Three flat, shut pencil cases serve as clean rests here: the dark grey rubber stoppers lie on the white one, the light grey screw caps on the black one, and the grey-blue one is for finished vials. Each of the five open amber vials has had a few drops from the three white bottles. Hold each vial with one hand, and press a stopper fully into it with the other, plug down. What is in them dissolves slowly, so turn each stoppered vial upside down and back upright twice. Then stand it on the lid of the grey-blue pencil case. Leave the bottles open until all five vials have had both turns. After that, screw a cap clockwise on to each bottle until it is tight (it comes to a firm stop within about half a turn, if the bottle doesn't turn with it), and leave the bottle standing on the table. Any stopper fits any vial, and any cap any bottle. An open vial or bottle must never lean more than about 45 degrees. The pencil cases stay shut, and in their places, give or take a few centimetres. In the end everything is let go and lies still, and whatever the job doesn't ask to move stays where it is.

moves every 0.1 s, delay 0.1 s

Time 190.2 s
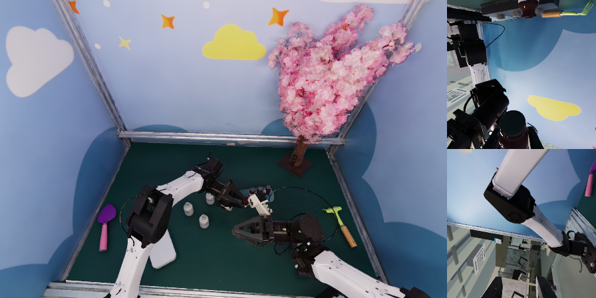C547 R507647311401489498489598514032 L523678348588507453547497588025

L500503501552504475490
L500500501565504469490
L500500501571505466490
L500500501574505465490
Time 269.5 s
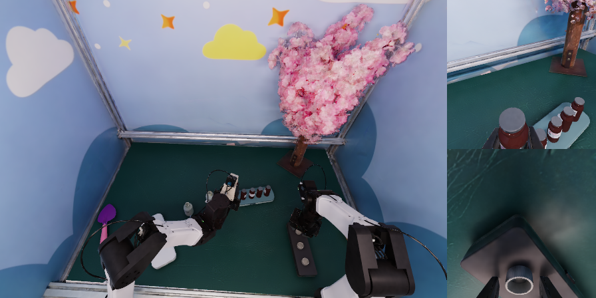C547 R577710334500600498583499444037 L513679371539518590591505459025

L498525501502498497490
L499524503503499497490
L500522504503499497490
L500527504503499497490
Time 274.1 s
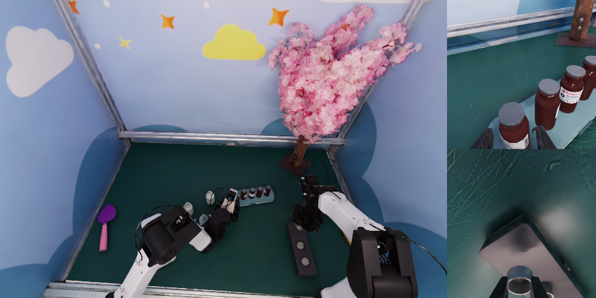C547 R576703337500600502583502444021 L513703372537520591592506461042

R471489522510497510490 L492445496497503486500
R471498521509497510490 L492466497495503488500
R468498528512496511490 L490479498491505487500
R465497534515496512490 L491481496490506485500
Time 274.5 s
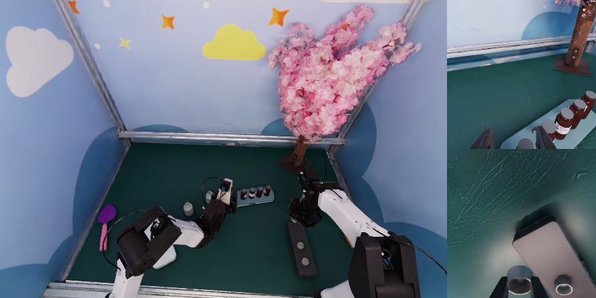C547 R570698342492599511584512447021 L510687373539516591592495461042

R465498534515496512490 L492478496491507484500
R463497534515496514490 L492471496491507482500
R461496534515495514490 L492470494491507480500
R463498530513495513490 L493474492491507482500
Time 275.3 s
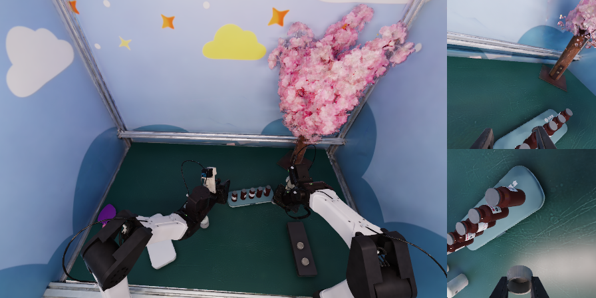C547 R550692360467587537582546465021 L501675375550521584583460461042

R457492521513491515490 L490475486489507481500
R460492519512492514490 L492479485490507483500
R458489516513491515490 L491476484489507482500
R457487515513490515490 L490476482488507482500
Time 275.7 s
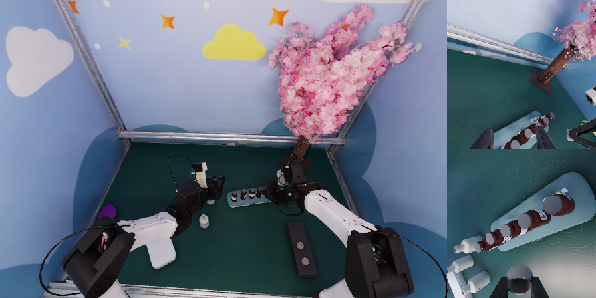C547 R541688365456579544578557475021 L497670374555521581575445463042

R461488513512491514490 L491479482489507484500
R459485511512489515490 L490477480489507483500
R457483509513488516490 L490479478487508482500
R461485506511489514490 L491482479489507484500
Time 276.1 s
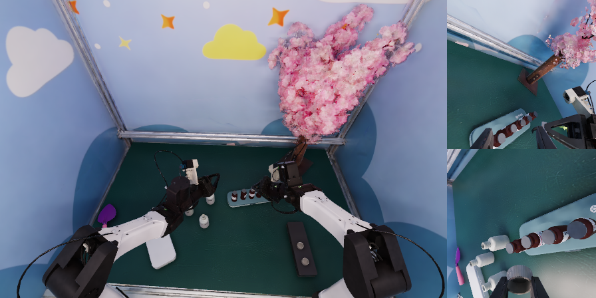C547 R531683369444567548572568489021 L493665371560521577565431468042

R459483503512488514490 L491480477488507483500
R458480501513487515490 L491479474487507483500
R464483500512488513490 L492482476488507485500
R462481497512487514490 L491480474488507484500
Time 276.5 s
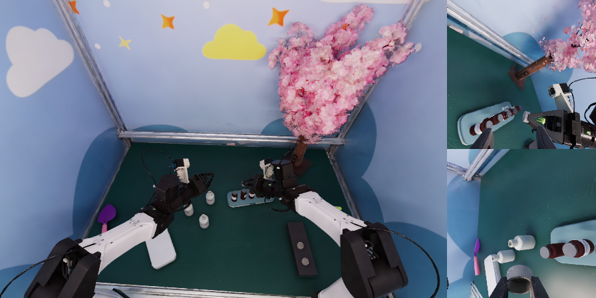C547 R521677370431555548564577504021 L488660368566521573553419476042

R461478494513486515490 L491482472486508483500
R465482494511487513490 L492486474487507486500
R465479490512486513490 L492484471487507485500
R464477487513485514490 L492483468486508484500
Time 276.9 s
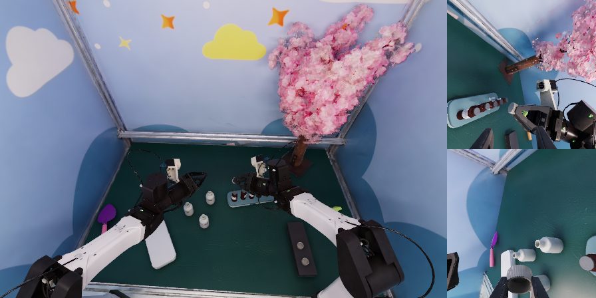C547 R511670369421542545554582519021 L484654363570520568540410485042

R469481488511486512490 L493487471487507486500
R468480483512485513490 L493485469486507485500
R468478480512484514490 L493486466485508484500
R473482482511486512490 L494489470487507487500
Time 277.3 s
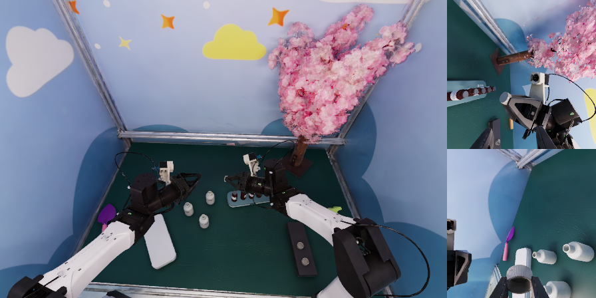C547 R503664365412529538542584533021 L480650357575519564528404496042

R472480478512484512490 L494487467486507486500
R473479474513483513490 L494487464484508485500
R477484477511485511490 L495490468486507487500
R477483472512484511490 L495489465485508486500
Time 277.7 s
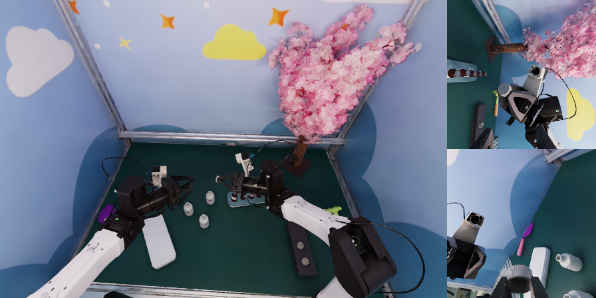C547 R495657360405516528528584547021 L475646351579518559516402508042

R477481468513482511490 L496491461483509485500
R481486472511485510490 L497494466485508487500
R482486468512483510490 L497492463485508487500
R483486465513482511490 L497491460483509486500
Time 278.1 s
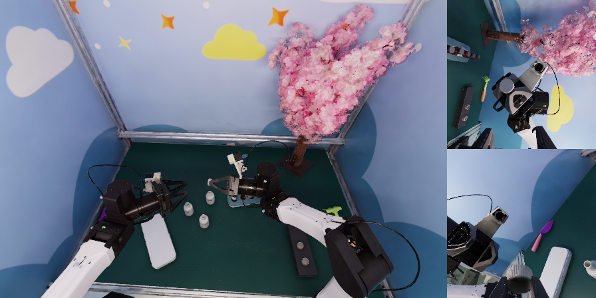C547 R489650353401505515513580558021 L472643343583515554504402521042

R486490470511485509490 L498494466485508488500
R486490464512484509490 L499493462484509487500
R488489461513483509490 L500495460482510487500
R490493467511486508490 L500498466484508489500
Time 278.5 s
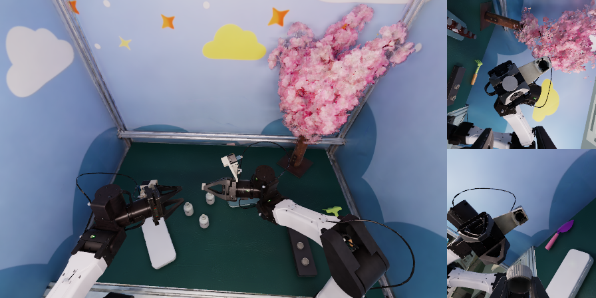C547 R484644343400496498496573568021 L469640334587513548493407537042

R491495467511486508490 L506498470486510491500
R493498470510487507490 L511501476486511493500
R493499470510487506490 L512502479486511494500
R494501475508489505490 L510500483489509495500
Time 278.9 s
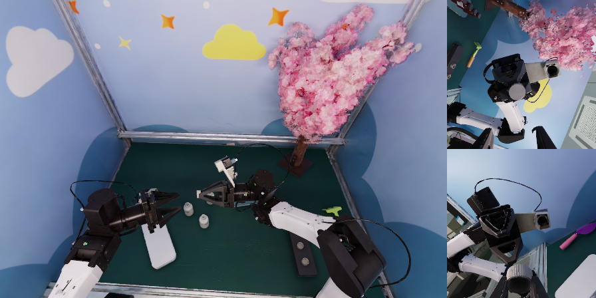C547 R481641334402490484482565573021 L470640329590513541490414550042

R493502480506492504490 L508497486494507496500
R491504484504494503490 L506494488498506497500
R490504486503495502490 L505493489500505498500
R490504488503496502490 L505493489500505498500
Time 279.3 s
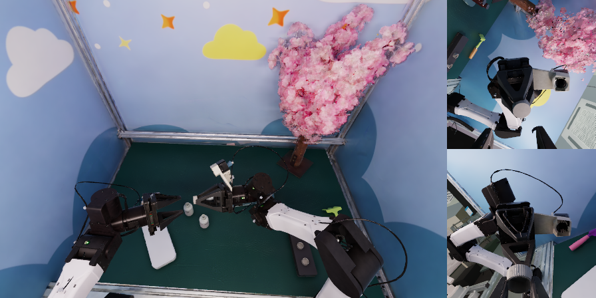C547 R479640330403489478476562575021 L471641328591514538490417555042

R490503490503497502490 L504493490501504498500
R490502492504497503490 L504493491501504498500
R490501492504497503490 L502494493502502499500
R491500494504498503490 L501496496
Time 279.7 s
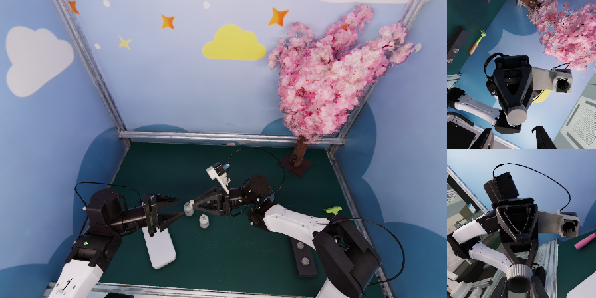C547 R477640327404489475473562574021 L472640326593512535490418556042

R493500495504499503490 L500497499
R495500497504499503490
R496501498504500503490
R496501499504500503490
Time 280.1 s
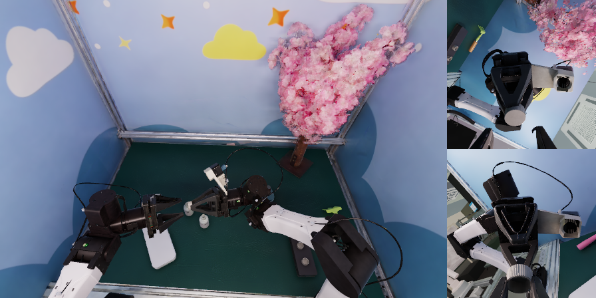C547 R476640326404489474472562574021 L472639325593512534490417555042

R496501499504500503490
R496501499503500502490
R498500500
R499498500
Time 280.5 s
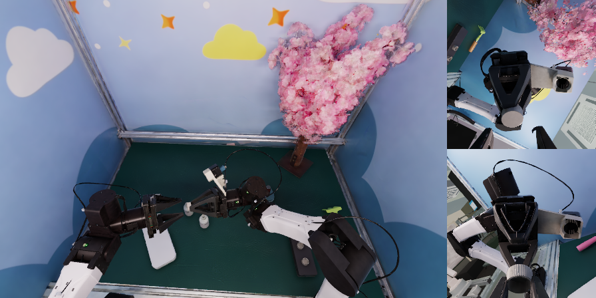C547 R475641325405488473471559575021 L472639325593512534490417555042

R499498501
hold
hold
hold
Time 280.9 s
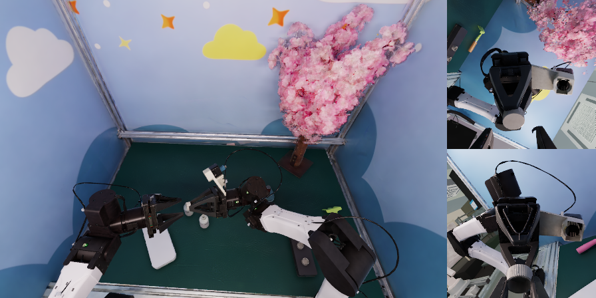C547 R475640325405488473471558576021 L472639325593512535490417555042

hold
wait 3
L503501502499501500500
L506501502498503500500
L507502503498503500500
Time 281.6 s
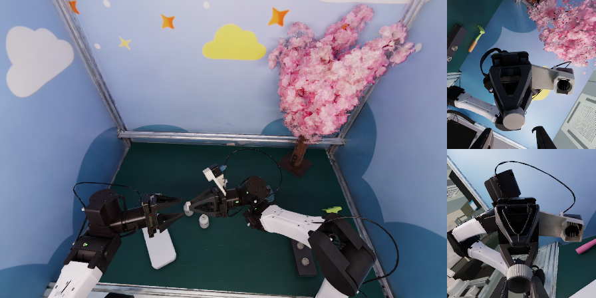C547 R475640326405488473471558576021 L472639325593512534491417555042

L507501502498503500500
L508501502498503500500
L508500502498503500500
L505500502
